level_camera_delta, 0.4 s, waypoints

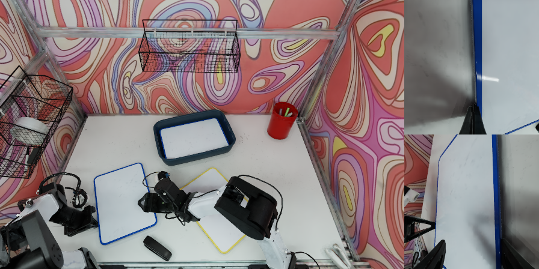R -210 848 379, -77 58 27, 64 73 25, 64. L -395 870 305, 29 95 11, 90 -31 30, 0. Camera 883, 0 76 65, 100 0 0

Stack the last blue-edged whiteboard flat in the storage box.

R505486484487492526499 L508503495498501496500
